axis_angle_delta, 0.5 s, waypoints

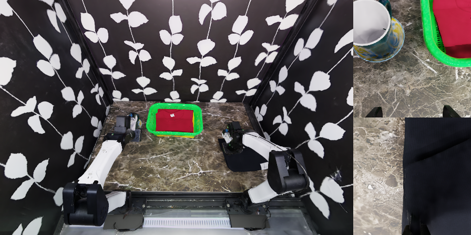R 283 -260 57, 14 3 -99, 16 -99 -1, 9. L 338 286 173, 63 -5 -78, -9 -100 0, 59. Camera -122 58 880, 63 -1 -77, 0 -100 1

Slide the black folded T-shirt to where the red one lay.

right position: -0.4 -0.1 1.4; rotation: -0.45 -0.41 -0.80 1.3; gripper: 0.0
left rotation: -0.66 0.03 -0.76 0.1; gripper: 6.0
